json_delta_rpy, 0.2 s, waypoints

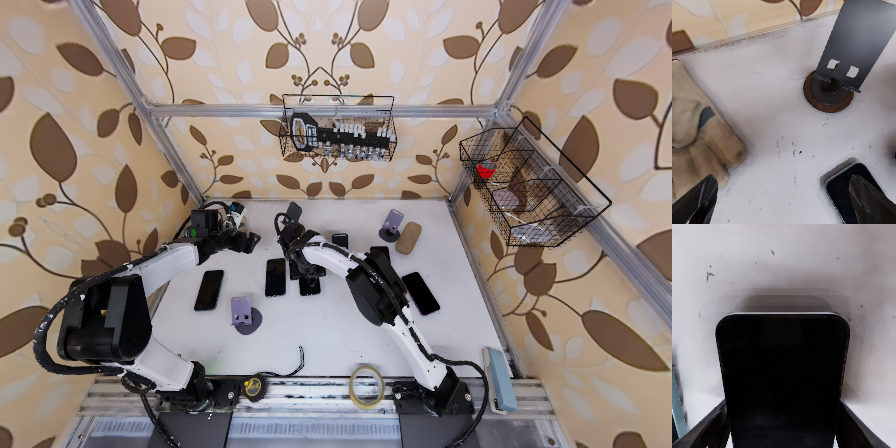R 356 48 18, 19 5 -98, 17 -99 -2, 71. L 445 259 129, 68 -26 -68, -36 -93 1, 92. Camera -59 -56 801, 64 1 -77, 1 -100 0

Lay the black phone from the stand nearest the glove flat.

{"right": {"position": {"x": -6.3, "y": -4.9, "z": -3.0}, "rotation": {"roll": -1.6, "pitch": 0.7, "yaw": -0.1}, "grip": 0.61}, "left": {"position": {"x": -0.1, "y": -0.1, "z": -0.5}, "rotation": {"roll": 0.4, "pitch": 0.1, "yaw": 0.4}, "grip": 1.00}}
